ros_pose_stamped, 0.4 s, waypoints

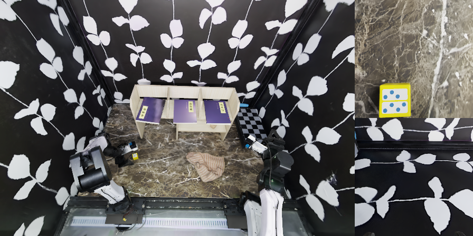R 268 -408 293, 94 -33 -1, 1 -1 100, 69. L 248 324 58, 13 -54 -83, -94 -32 6, 84. Camera -113 52 893, 63 -1 -78, 1 -100 2
right_pose: {position: {x: 0.2677, y: -0.4079, z: 0.2935}, orientation: {x: 0.582, y: 0.409, z: 0.408, w: 0.572}}
right_gripper: {position: 0.0694}
left_pose: {position: {x: 0.2476, y: 0.3241, z: 0.0578}, orientation: {x: 0.784, y: -0.550, z: 0.215, w: 0.192}}
left_gripper: {position: 0.0838}

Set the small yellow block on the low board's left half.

right_pose: {position: {x: 0.2678, y: -0.4079, z: 0.2936}, orientation: {x: 0.581, y: 0.409, z: 0.409, w: 0.573}}
right_gripper: {position: 0.0704}
left_pose: {position: {x: 0.2660, y: 0.3124, z: 0.0297}, orientation: {x: 0.787, y: -0.548, z: 0.224, w: 0.172}}
left_gripper: {position: 0.0827}
